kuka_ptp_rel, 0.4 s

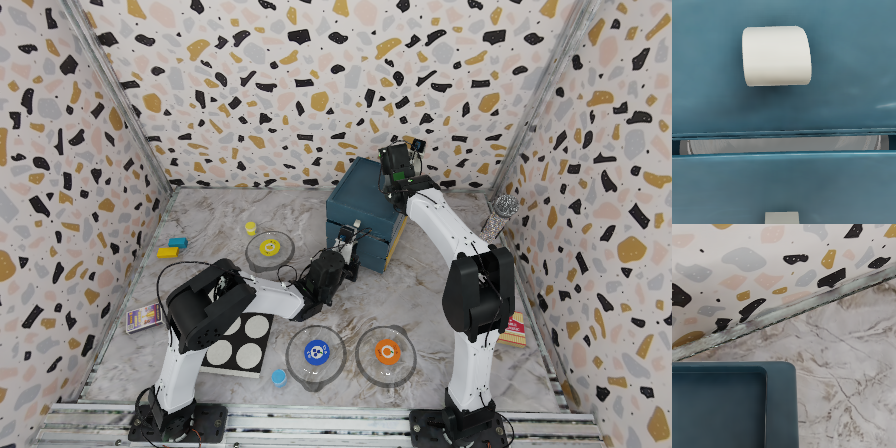R joints 18 114 104 -34 33 27, 536 -227 235, 75 -34 -57, -41 -91 0, 14. L joints -52 119 62 43 -25 -5, 408 -75 120, 89 -40 -22, -41 -91 -1, 14. Camera -139 -43 866, 64 1 -77, 2 -100 0

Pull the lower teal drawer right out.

R: PTP_REL {A1 -0.05, A2 0.03, A3 0.38, A4 -0.33, A5 -0.03, A6 -0.05}
R: GRIP(0.0)
L: PTP_REL {A1 -0.26, A2 -0.66, A3 -0.99, A4 0.20, A5 -0.61, A6 -0.25}
L: GRIP(0.0)
